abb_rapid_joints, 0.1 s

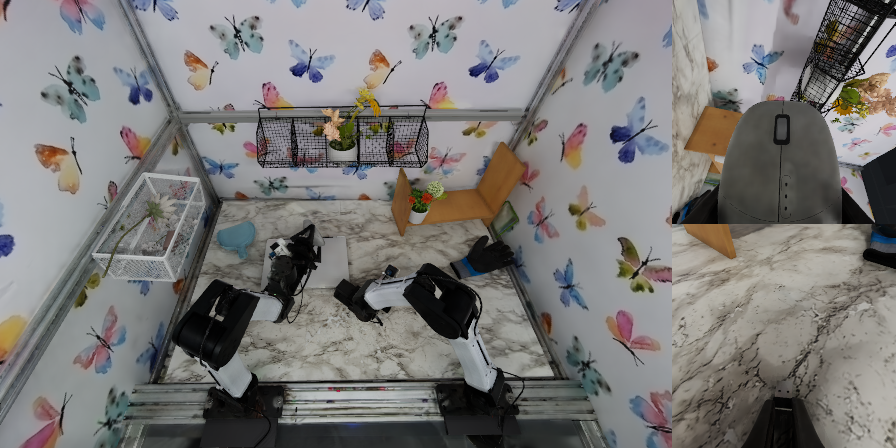R joints 52 126 69 -34 61 91, 333 -119 12, 67 -56 -49, -64 -76 0, 13. L joints -24 96 30 70 -1 -105, 408 126 203, 92 -39 5, 5 25 97, 62. Camera -119 65 884, 64 -1 -77, -1 -100 0
T_ROB_R: MoveAbsJ [51.8,125.9,69.1,-34.5,61.3,91.4], vmax, fine, tool0;
T_ROB_R: g_MoveTo 12.7;
T_ROB_L: MoveAbsJ [-23.5,96.4,30.1,69.5,-1.3,-105.2], vmax, fine, tool0;
T_ROB_L: g_MoveTo 61.6;

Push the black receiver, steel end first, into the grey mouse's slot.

T_ROB_R: MoveAbsJ [51.6,126.2,69.4,-36.2,61.5,92.0], vmax, fine, tool0;
T_ROB_R: g_MoveTo 2.4;
T_ROB_L: g_MoveTo 51.3;
